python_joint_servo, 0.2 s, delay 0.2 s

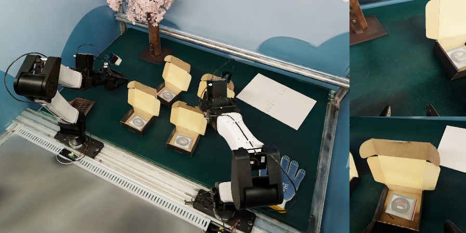R joints 34 66 41 -13 16 18, 313 -146 164, 79 20 -58, 19 -98 -8, 70. L joints 20 74 19 20 43 23, 318 296 86, 79 -44 -43, -48 -88 3, 38. Camera -366 -309 899, 57 29 -77, 45 -89 0
right.servo_j([0.595, 1.156, 0.720, -0.220, 0.287, 0.310])
right.gripper.move(0.070)
left.servo_j([0.341, 1.286, 0.333, 0.352, 0.752, 0.400])
left.gripper.move(0.038)

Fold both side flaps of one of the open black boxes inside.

right.servo_j([0.792, 1.220, 0.899, -0.389, 0.393, 0.438])
right.gripper.move(0.064)
left.servo_j([0.425, 1.274, 0.444, 0.029, 0.980, 0.682])
left.gripper.move(0.023)
